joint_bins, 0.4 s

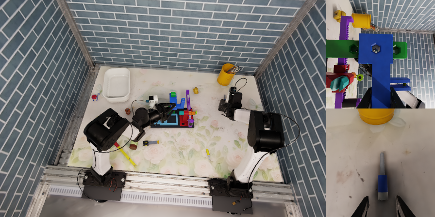R joints -1 113 57 11 5 5, 479 -330 27, 70 -10 -71, -15 -99 -1, 39. L joints -34 110 35 79 22 -95, 347 -2 167, 56 -83 6, 2 8 100, 24. Camera -107 35 911, 51 2 -86, 7 -100 2

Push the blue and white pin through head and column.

127 137 134 128 126 126 105 128 128 128 128 128 128 66
